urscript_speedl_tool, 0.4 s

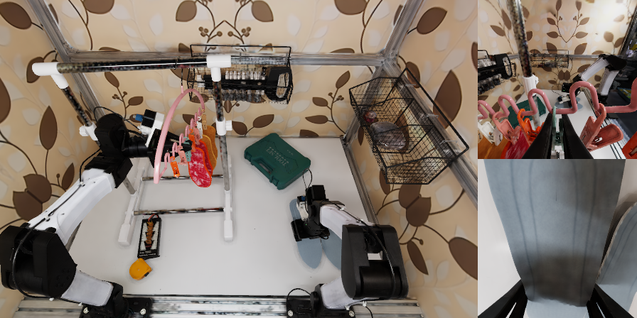R 238 871 367, -2 99 15, 99 -1 16, 71. L -142 497 457, 100 0 5, 5 -2 -100, 14. Camera 887, 0 77 64, 100 0 0

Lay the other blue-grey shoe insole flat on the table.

speedl(in_tool([0.000, 0.001, -0.001, 0.00, 0.01, 0.00]), a=5) # right
rq_move(70) # right
speedl(in_tool([0.000, 0.000, 0.000, 0.00, 0.00, 0.00]), a=5) # left
rq_move(235) # left
